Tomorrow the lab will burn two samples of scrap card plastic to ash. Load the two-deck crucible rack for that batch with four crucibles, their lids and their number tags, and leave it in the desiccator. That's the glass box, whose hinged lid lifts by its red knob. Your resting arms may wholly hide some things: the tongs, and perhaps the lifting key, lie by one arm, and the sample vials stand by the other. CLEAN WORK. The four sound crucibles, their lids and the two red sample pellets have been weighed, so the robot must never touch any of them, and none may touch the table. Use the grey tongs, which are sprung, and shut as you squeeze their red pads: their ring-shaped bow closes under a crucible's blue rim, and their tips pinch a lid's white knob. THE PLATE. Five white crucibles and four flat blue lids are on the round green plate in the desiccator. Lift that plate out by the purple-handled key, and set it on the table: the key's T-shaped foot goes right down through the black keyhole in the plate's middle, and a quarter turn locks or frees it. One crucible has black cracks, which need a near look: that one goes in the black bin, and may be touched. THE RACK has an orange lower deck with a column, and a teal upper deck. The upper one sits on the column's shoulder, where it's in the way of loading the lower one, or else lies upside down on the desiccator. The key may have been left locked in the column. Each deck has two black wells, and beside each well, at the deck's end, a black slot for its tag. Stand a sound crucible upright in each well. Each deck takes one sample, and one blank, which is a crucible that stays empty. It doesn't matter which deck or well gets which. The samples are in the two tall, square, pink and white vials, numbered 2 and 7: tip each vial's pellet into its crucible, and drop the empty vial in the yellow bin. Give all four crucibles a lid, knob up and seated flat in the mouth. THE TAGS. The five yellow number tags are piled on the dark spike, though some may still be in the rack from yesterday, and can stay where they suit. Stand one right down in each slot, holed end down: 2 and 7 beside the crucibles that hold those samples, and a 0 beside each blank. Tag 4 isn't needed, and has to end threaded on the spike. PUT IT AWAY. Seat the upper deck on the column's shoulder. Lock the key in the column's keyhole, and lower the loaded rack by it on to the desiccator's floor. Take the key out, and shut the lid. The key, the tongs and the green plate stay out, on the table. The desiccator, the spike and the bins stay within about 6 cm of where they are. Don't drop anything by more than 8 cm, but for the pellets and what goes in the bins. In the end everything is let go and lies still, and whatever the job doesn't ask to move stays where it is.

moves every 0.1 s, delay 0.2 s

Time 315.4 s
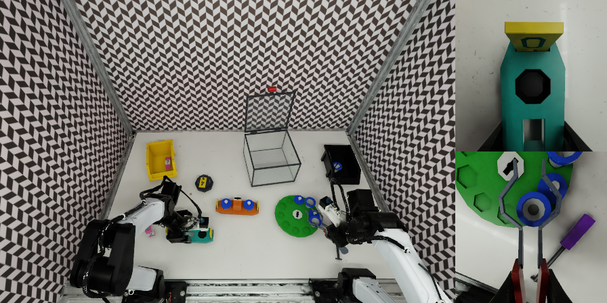C551 R588703320488596525589500545028 L466715328537593497494499400056

L525439508496499501490
L531446511495498501490
L534461515495497502490
L533474518496496502490
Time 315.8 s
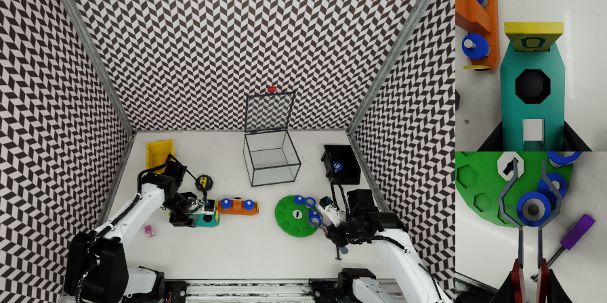C551 R588703320488596525589500545028 L474694334539592499491503400056

L531482519497495502490
L531488523499495502490
L533492526501496502490
L534495528502496501490
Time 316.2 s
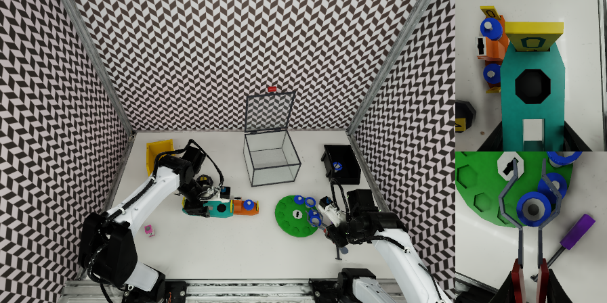C551 R588703320488596525589500545028 L486687339538592494491498400056

L535500530503497501490
L535503531504497500490
L534505531505497499490
L525502525505497499490
